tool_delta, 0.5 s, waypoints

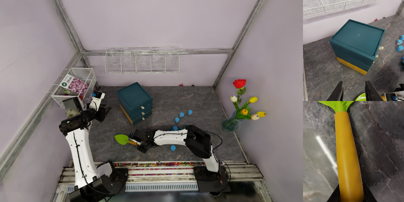R -60 874 294, -28 95 15, 46 0 89, 24. L -244 560 402, 40 51 76, 89 -1 -46, 34. Camera 891, 1 78 62, 100 -1 0

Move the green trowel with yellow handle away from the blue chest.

R502500500500500500486 L500500500500500500501
